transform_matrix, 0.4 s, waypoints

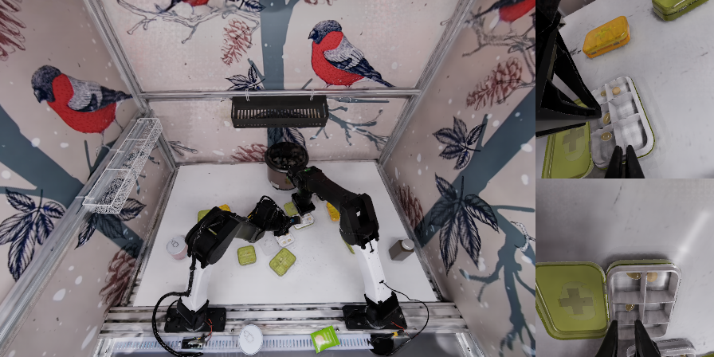R 395 -95 44, -3 -1 -100, -94 -35 3, 13. L 353 -56 29, 31 -81 -51, -90 -8 -43, 2. Camera -118 50 887, 65 0 -76, -1 -100 -1
right matrix: 0.351 -0.936 -0.027 0.395 -0.936 -0.351 -0.010 -0.095 0.000 0.028 -1.000 0.044; gripper: 0.013
left matrix: -0.303 -0.902 0.308 0.353 -0.588 -0.077 -0.805 -0.056 0.750 -0.425 -0.507 0.029; gripper: 0.002

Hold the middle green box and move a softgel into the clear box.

right matrix: 0.351 -0.935 -0.050 0.392 -0.936 -0.351 -0.013 -0.095 -0.006 0.051 -0.999 0.038
left matrix: -0.276 -0.916 0.291 0.348 -0.614 -0.065 -0.786 -0.050 0.739 -0.396 -0.545 0.017
